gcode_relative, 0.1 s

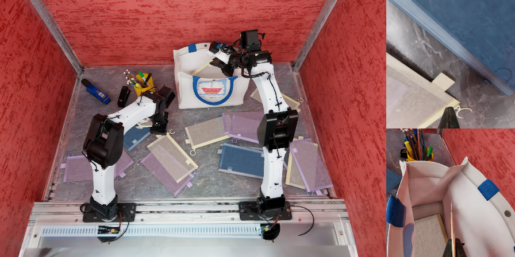R 539 -111 257, 42 74 -52, 91 -30 30, 4. L 340 113 43, 1 0 -100, 100 -9 1, 0. Camera -142 -30 982, 47 0 -88, -1 -100 -1

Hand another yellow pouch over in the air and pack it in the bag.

T1 G91 G1 X0.0 Y0.0 Z0.0 A0.0 B0.0 C0.0 S0.0
